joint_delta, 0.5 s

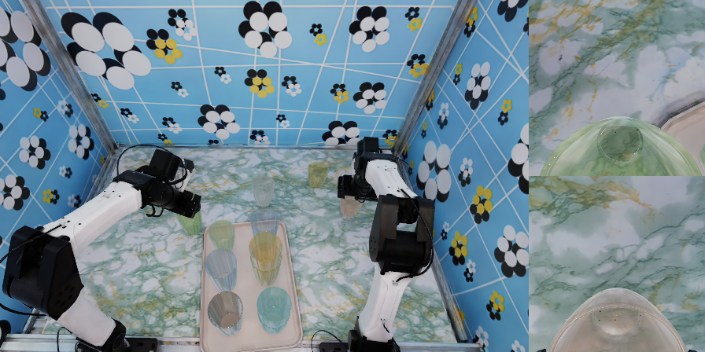R joints -5 114 90 -49 -1 0, 447 -344 93, 30 -2 -95, -9 -100 0, 74. L joints -18 93 72 -42 1 1, 373 176 143, 42 -15 -90, -34 -94 0, 84. Camera -132 -79 889, 64 2 -77, 2 -100 -1

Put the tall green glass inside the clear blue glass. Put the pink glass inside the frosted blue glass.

R582421538386506514495 L466435627307529552496
